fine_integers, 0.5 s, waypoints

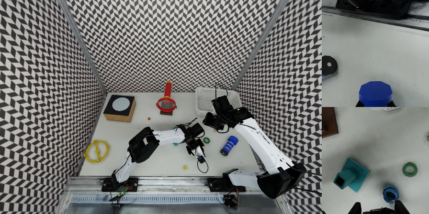R 282 -199 223, 40 15 -90, -27 -92 -28, 40. L 155 -179 63, -33 -59 -74, -35 80 -49, 22. Camera -118 68 881, 62 0 -79, 0 -100 0
28162,-19929,22258,-28236,4780,-5573,4046,15487,-17923,6287,3389,-25583,8102,2174

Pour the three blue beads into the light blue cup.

28169,-19891,22282,-28255,4730,-5545,4128,15793,-16907,7141,3390,-28008,7767,0
